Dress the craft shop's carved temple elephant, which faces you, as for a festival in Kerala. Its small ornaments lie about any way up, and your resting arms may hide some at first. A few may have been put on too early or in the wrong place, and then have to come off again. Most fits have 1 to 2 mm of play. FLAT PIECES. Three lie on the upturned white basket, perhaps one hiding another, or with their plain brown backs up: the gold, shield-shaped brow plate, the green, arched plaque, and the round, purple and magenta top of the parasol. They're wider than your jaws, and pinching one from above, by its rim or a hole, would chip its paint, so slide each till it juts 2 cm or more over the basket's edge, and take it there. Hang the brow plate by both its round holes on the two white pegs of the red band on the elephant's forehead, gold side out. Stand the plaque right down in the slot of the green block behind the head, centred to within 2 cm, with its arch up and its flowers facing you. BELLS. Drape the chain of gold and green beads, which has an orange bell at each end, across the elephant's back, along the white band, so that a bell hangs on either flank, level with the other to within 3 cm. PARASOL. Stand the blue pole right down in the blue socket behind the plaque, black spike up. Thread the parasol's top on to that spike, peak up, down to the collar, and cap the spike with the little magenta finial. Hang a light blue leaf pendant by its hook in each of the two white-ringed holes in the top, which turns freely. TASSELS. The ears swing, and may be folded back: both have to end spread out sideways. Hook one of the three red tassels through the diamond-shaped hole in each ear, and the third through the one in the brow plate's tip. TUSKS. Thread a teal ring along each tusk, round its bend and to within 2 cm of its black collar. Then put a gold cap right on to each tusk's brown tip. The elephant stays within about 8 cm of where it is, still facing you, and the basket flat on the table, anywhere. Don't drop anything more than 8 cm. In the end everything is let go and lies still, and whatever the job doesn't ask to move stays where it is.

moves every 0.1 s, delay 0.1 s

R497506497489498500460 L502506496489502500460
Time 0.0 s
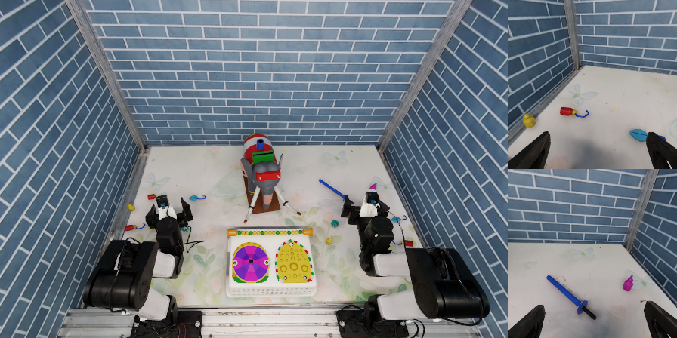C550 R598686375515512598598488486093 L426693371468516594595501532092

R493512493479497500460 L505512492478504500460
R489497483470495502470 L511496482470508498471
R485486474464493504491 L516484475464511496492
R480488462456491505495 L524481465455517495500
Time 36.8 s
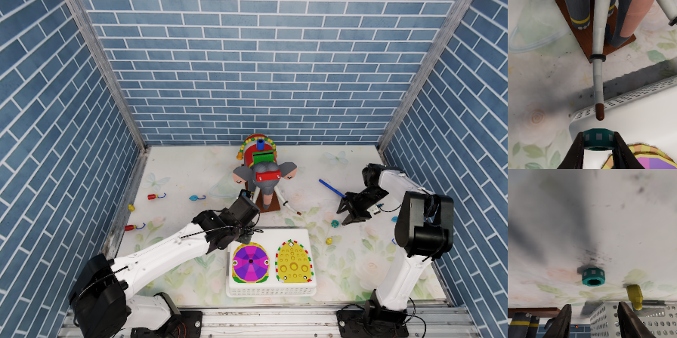C550 R585711365457590492518500402043 L493688346520583551594498467027

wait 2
L500499503502500500500
L501499506503500501500
L501499509504499501500
L501500510505499501500
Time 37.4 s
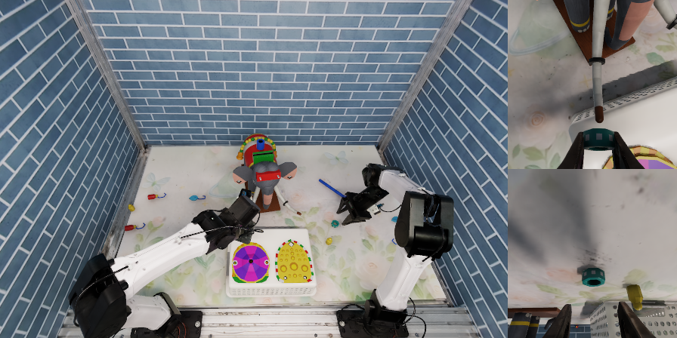C550 R585711365457590492518500402043 L493688347520582553594499467027

L500500508504499500500
L500501507
L500505505500500500500
L502507504
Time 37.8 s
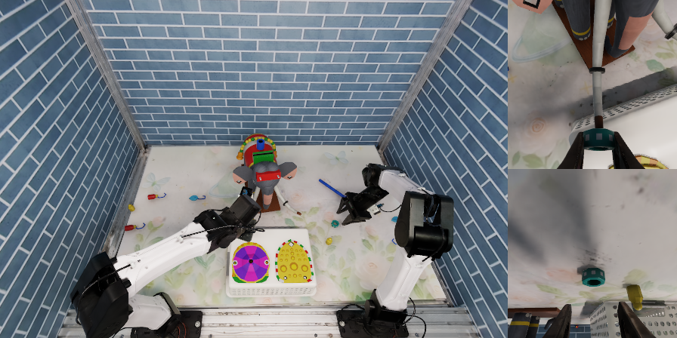C550 R585711365457590492518500402043 L494687349520580556594499467027

L504508504498501500500
L500500500500500500500
hold
hold
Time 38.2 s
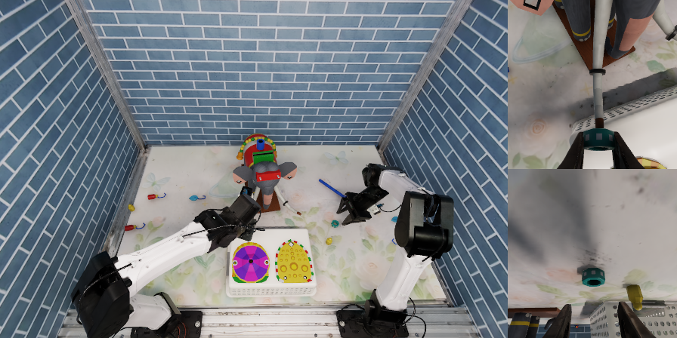C550 R585711365457590492518500402043 L494687349520581556594499467027

hold
L501501497499500499500
L502502495499501498500
L503502492499501497500
L504503490498501496500
L503505492498501497500
L502504496498501498500
L501504499
L500506500498501500500
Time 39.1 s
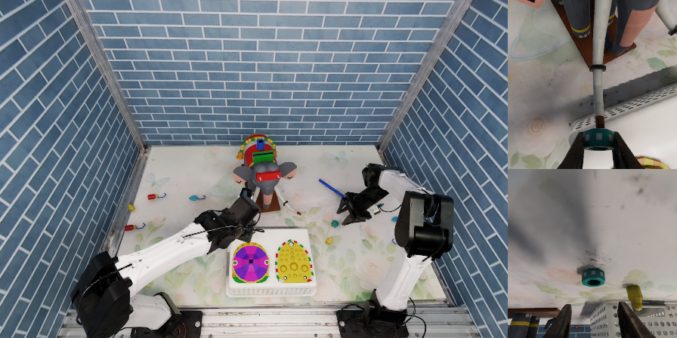C550 R585711365457590492518500402043 L494689349521581555594499466027

L501507500
L502505502
L503502503499501499500
L505498505500501498500
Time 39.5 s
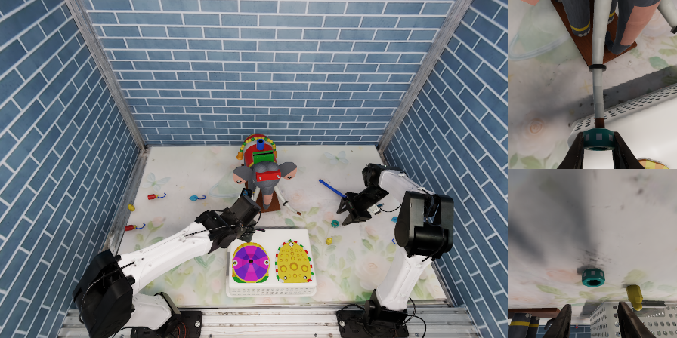C550 R585711365457590492518500402043 L494690349520582554594499466027

L507494506501501496500
L507494505501501497500
L507494507501501497500
L508494509502501497500
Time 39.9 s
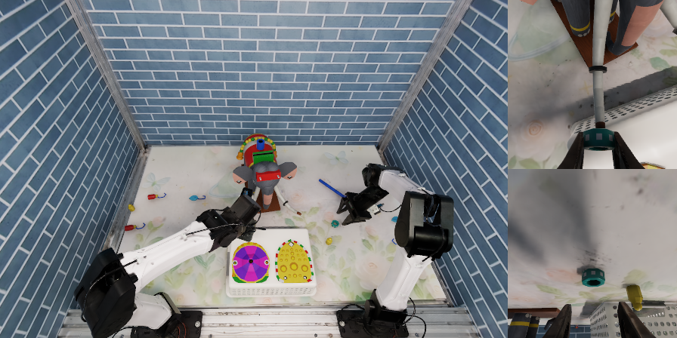C550 R585711365457590492518500402043 L494691350520582554594499466027

L508494509502501497500
L508494510502501497500
L508494511502501497500
L508494512502501496500
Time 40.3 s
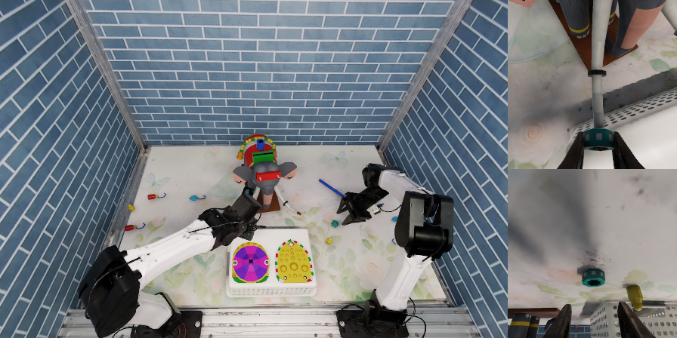C550 R585711365457590492518500402043 L495692352520582554594499466027

L506495511503500497500
L504496510504500497500
L502497510505499498500
L501499511506499498500
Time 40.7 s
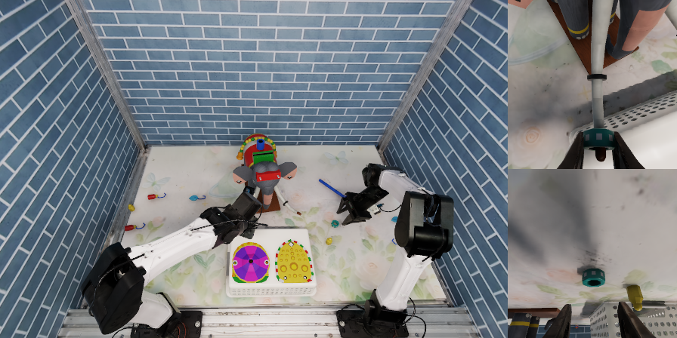C550 R585711365457590492518500402043 L495692353520582554594499466027

L501500511506498498500
L501500513508498498500
L502499514509498498500
L502498513508498498500
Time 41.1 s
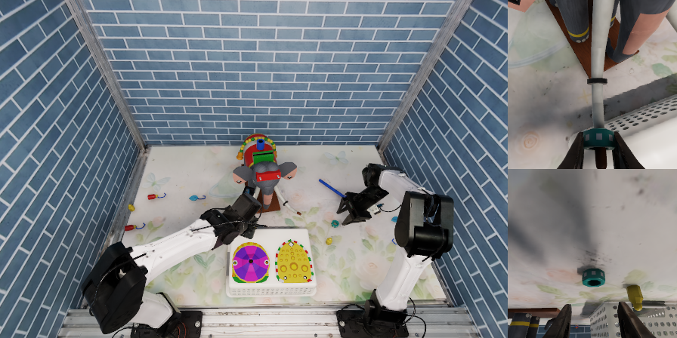C550 R585711365457590492518500402043 L496694354522580557594499466027

L502498514509498497500
L502497515510498497500
L502496514510498497500
L504494513510499497500
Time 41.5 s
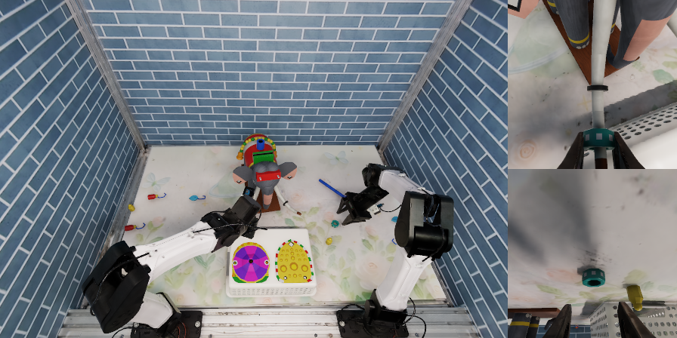C550 R585711365457590492518500402043 L497695356523576560594499466027

L506492513511499496500
L508490513513499495500
L508489512512500495500
L509485511514500494500
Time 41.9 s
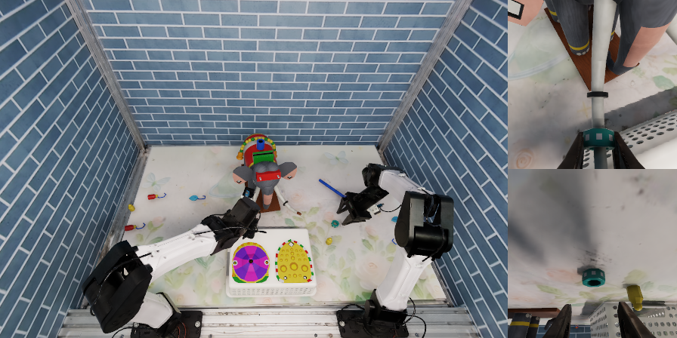C550 R585711365457590492518500402043 L497695358524572565594499466027

L509482511515500493500
L510479511517500491500
L510475512519499491500
L509475510516499491500
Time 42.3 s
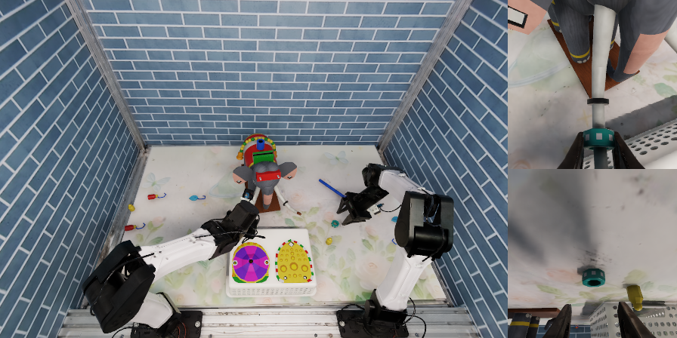C550 R585711365457590492518500402043 L498696360526566571594500466027

L509476510516500491500
L509479511516500491500
L509481512518500491500
L509481511516499491500
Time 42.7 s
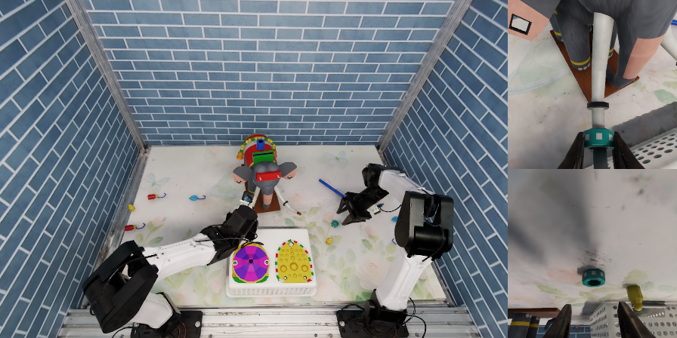C550 R585711365457590492518500402043 L498697360528559576594501465027

L510479513519499490500
L510478513522499489500
L509480512523500489500
L508482511523500489500
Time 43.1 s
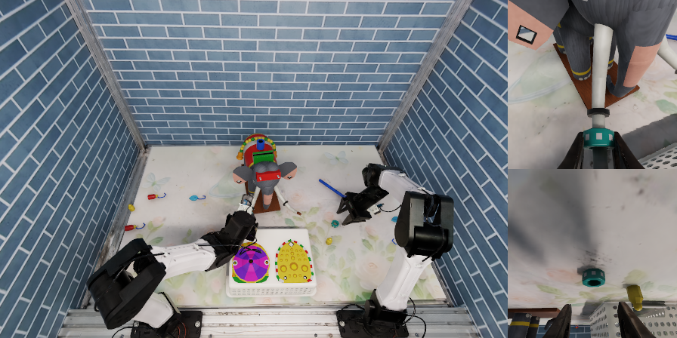C550 R585711365457590492518500402043 L499697363530547583594501466027

L507485508517500492500
L505488505512500494500
L504491502507501496500
L503495500505501497500
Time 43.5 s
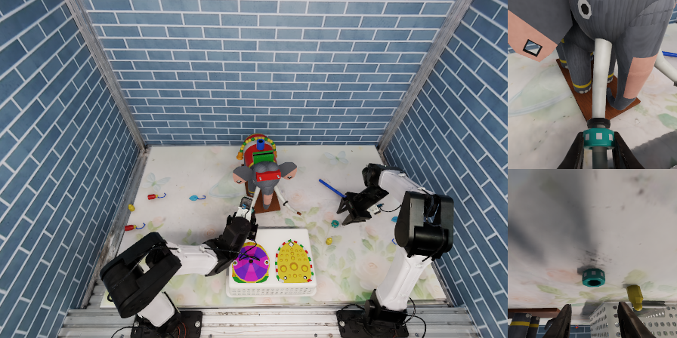C550 R585711365457590492518500402043 L499697365531536588594501466027

L502498499503501498500
L502500498503501499500
L501499500502501498500
L501497501501501497500
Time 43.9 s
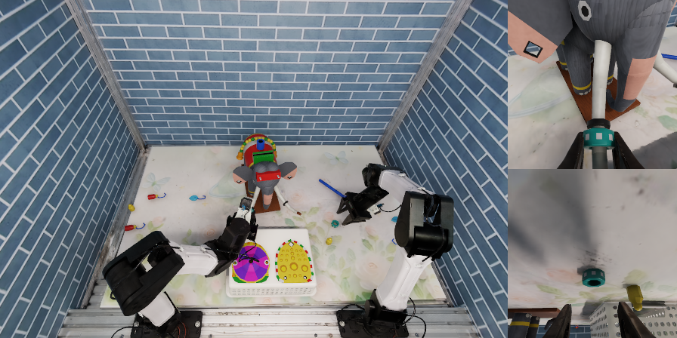C550 R585711365457590492518500402043 L499697365531535588594501466027

L501497501
L503497499
L503497499
L503497499
L503497499
L503497499
L502497500
L502497500
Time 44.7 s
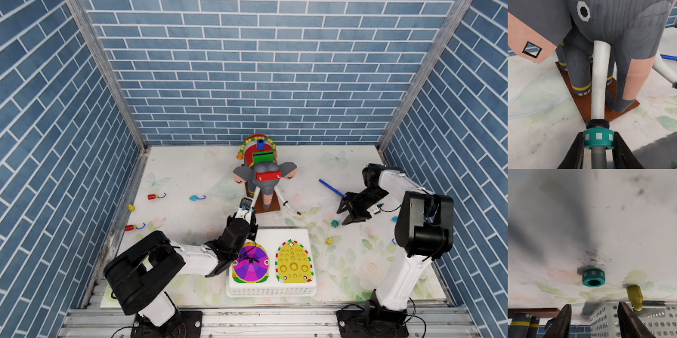C550 R585711365457590492518500402043 L500697365532534588594501466027

L501497500
L501497499
L501497500
L501497500
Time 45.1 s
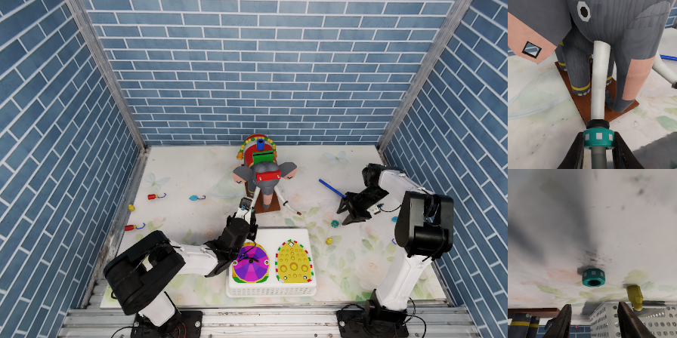C550 R585711365457590492518500402043 L500697365533534588594500465027

L501497500
L501497500
L501497500
L501498500
L501498500
L501498500
L501498500
L501498500
L501498500
L501498500
L501498500
L501498500
L500498501
R493510504501501499500 L500498500501500500514
R485519507503503499500 L500498500501500500511
R484525504502503500500 L500499499500500500507
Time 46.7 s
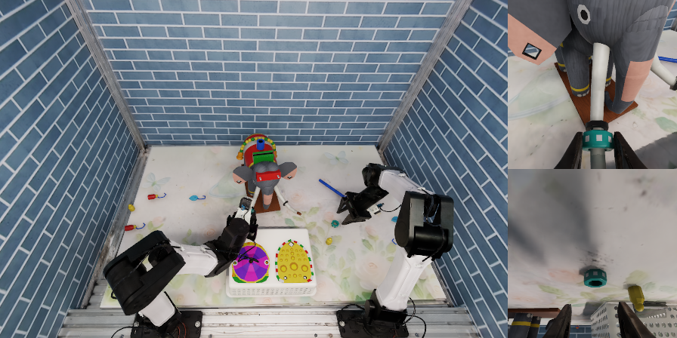C550 R585712367457590494517502401043 L500695365534531589594498465038

R483528496 L497506499498500503500
R489522494498501500500 L491508488496498504500
R491517493497501501500 L486506478495497504500
R496511495 L484503473496497503500
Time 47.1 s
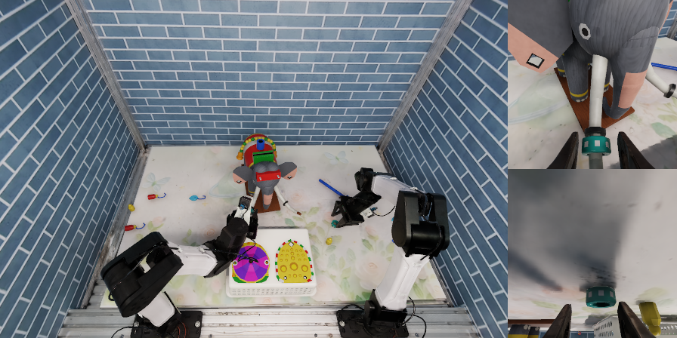C550 R581718366458591494516501401043 L500693363534531589594497465038

R500508494498501501500 L485502474496497503500
R500506494 L488506482496497504500
R499505494 L490509487496498504500
R499504494 L492513494497498506500
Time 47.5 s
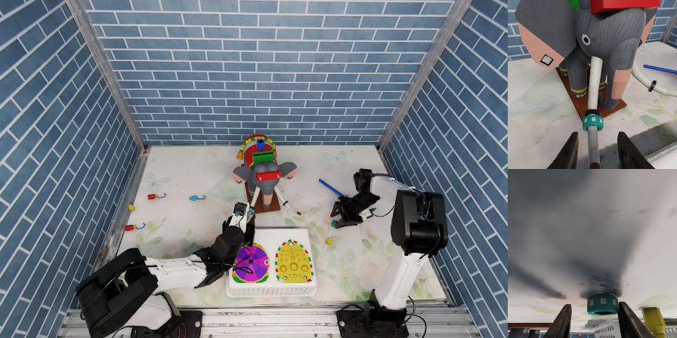C550 R581719366458591494516501401043 L498689357536529589593495464038

R499504494 L493516498497499507500
R499504493 L495515499497499507500
R498504493 L495514499497499506500
R498503494 L496514499497499506500
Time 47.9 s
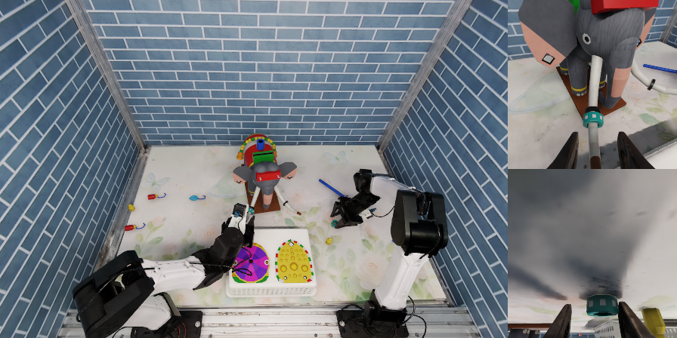C550 R581720365458590494516500401043 L498689356536529589593495464038

R499501497 L495514499497499506500
L496514499497499506500
L496514499497499506500
L496511499498499505500
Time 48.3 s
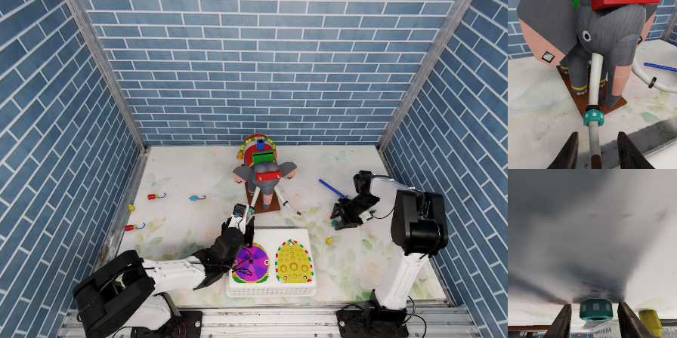C550 R581720365457590493516500401043 L497691356535531589593497465038

L497507500499499503500
L498503500
hold
hold
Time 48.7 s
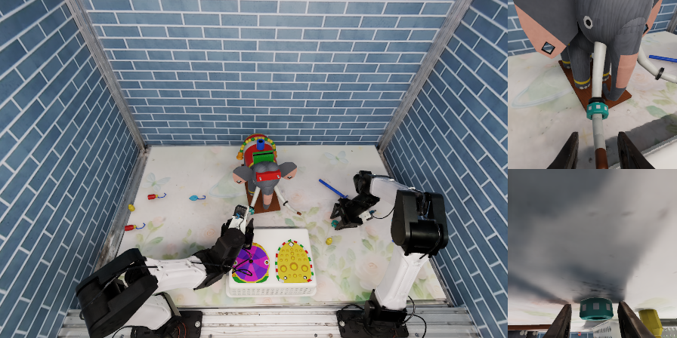C550 R581720365457590493515500401043 L496693356533533588594499465038

hold
R500500500500500500477
R500500500500500500477
R500500500500500500488
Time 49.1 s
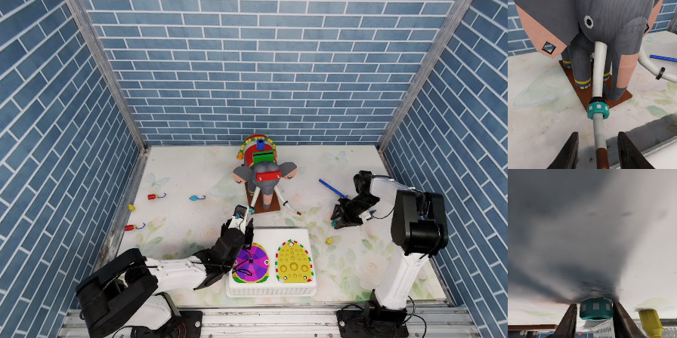C550 R581720365457590493515500401026 L496693356533533588594499466038

R500500500500500500495
R500500500500500500495
R500500500500500500494
R500500500500500500505
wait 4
R500481499501499499500 L498496492494504512500
R500461498502497499500 L495494484487508524500
R496457496508486497500 L489467481485510531500
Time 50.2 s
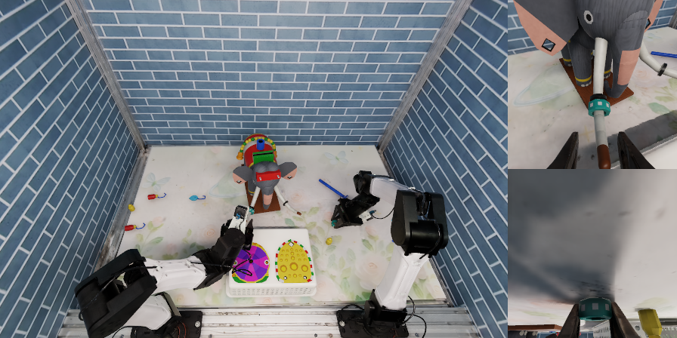C550 R581719364457590491515498401026 L495693355531539587593505464038

R493458496517476495500 L484446479484512534500
R486463495527463493500 L469442479484511534500
R478469495533453491500 L455451478484510535500
R473468493538446490500 L437468479483507535500
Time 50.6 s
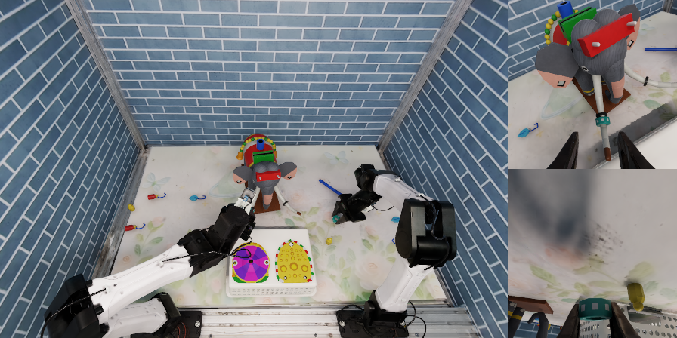C550 R577708362461592498542516410026 L493666353529549582587523456038

R470465494542441489500 L427476480484505533500
R470462493544440488500 L421484483485502528500
R469461494544439488500 L420488486486499523500
R468461495545441487500 L420497490486496519500
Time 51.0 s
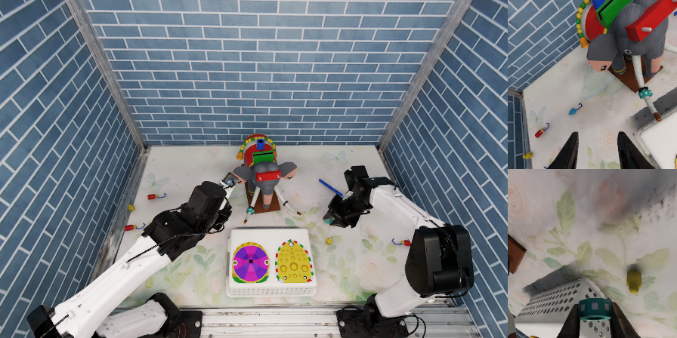C550 R565698357465593512583536458026 L469656353511563577580540456038

R468461495545442487500 L423502493487494516500
R469463495542447487500 L425511498486493514500
R471464497540453489500 L427516503486492512500
R474471502534464492500 L429517509487492509500
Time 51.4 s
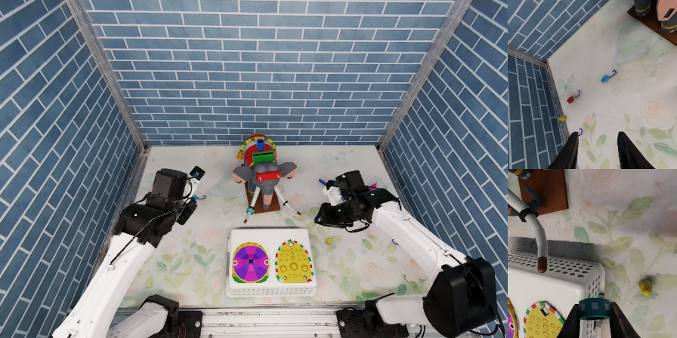C550 R554688352463589527592532522026 L441659355488572568580548464038

R476478505528473495500 L430517513489493508500
R477491514519484498500 L430518514489495506500
R477502521513491500500 L431518517490497505500
R482507520508496501500 L433523519488500504500
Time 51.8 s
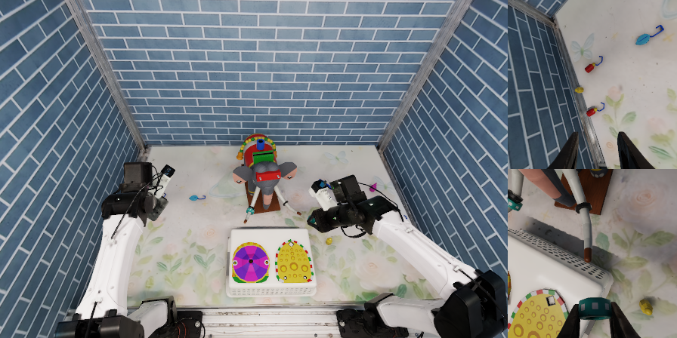C550 R548686352459586532586523546026 L414670358472581551582548468038

R487509516505498500500 L436527521487502502500
R491501512505498501500 L442534519482507499500
R492494511506499501500 L446539517479510497500
R494493509506499501500 L456545518474514493500
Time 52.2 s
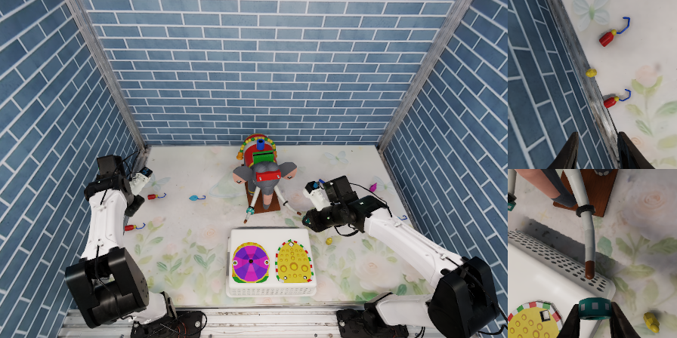C550 R546690354460586531585523547026 L392683364471590533582541459038

R494492509506499501500 L465551516469518490500
R494492509506499501500 L483549519465521489500
R494492509506499501500 L498546518463523488500
R495493508505499501500 L509534514468520490500
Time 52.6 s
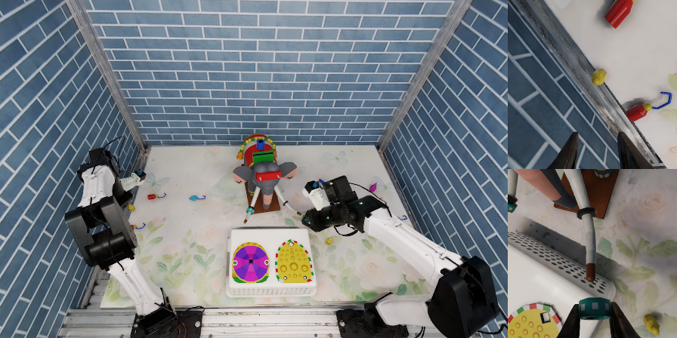C550 R545690354459586532585523547026 L380701375481598508575520437038

R497494506504499501500 L515524509474516491500
R498496504503500501500 L515513503481511493500
R499497503 L510506501487507494500
R500498501 L508502494491503495500
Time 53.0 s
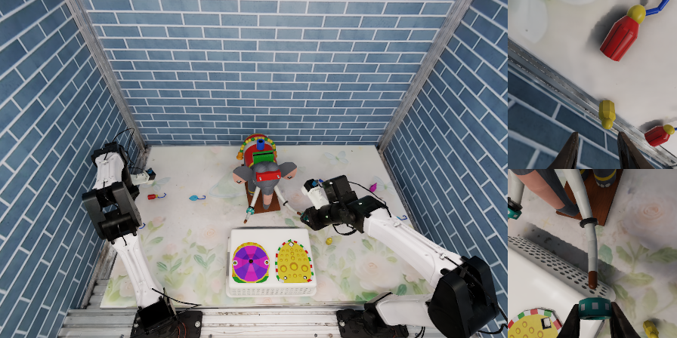C550 R544689356459584535585522548026 L381709385484599495565507425038

R500498500 L508500489492501496500
L508499485493500496500
L507499487494500496500
L507499488494500496500
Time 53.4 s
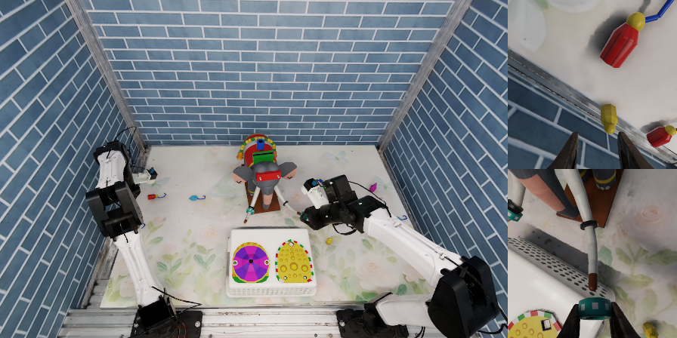C550 R544688356458584535585522548026 L382709385484599493565505424038

L507499489494500496500
L506499490495500496500
L505500492496500497500
L504501494497500498500
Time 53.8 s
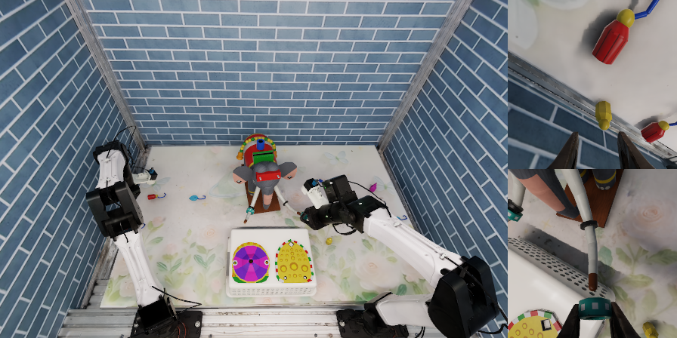C550 R544688356458584535585522548026 L382708383486598489565501424038

L502502497
hold
hold
hold
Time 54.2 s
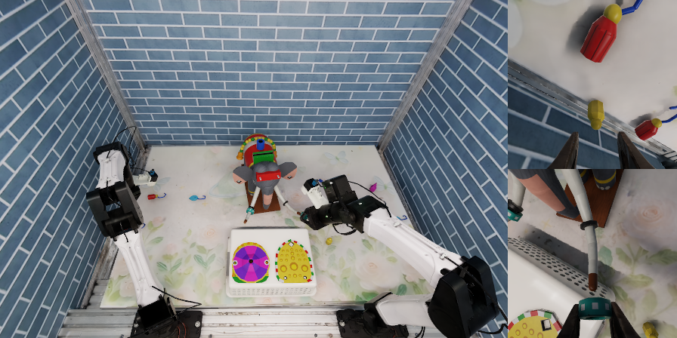C550 R544688356458584535585522548026 L383709382487598487565499424038

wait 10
R499499502502500501500
R497497505504501502500
R496496507506501503500
R494496509507501504500
